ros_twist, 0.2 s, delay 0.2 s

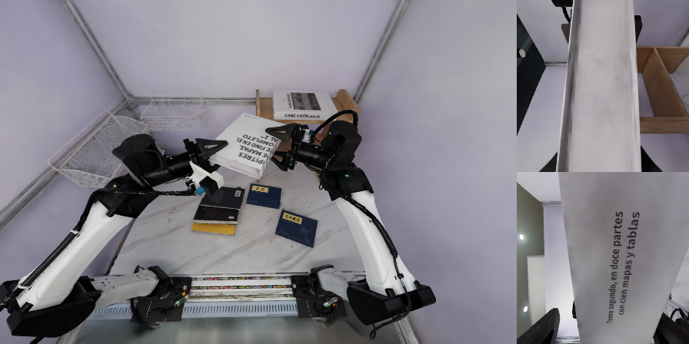R 310 -102 484, 43 90 -2, -3 -1 -100, 80. L 274 28 486, 47 -88 -2, -2 1 -100, 39. Camera -56 -61 795, 63 -1 -77, -1 -100 1

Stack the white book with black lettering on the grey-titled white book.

right_twist: {linear: {x: -0.005, y: 0.000, z: -0.005}, angular: {x: 0.00, y: 0.05, z: 0.00}}
right_gripper: {position: 0.038}
left_twist: {linear: {x: -0.002, y: 0.001, z: 0.004}, angular: {x: 0.00, y: 0.00, z: 0.00}}
left_gripper: {position: 0.000}
